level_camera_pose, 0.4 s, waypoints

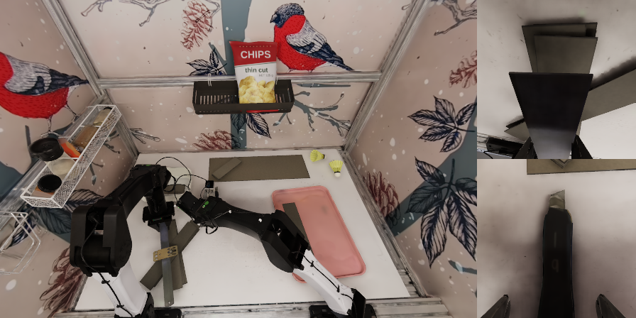R -118 769 436, 1 77 64, 100 1 -3, 69. L -282 725 329, -1 96 -28, 95 10 30, 27. Camera 811, -1 73 68, 100 1 0
R470692359501577564600501497069 L429681332499596472595510530027

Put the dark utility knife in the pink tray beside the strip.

R471699358504578563600498497069 L429681332499596472595510530013
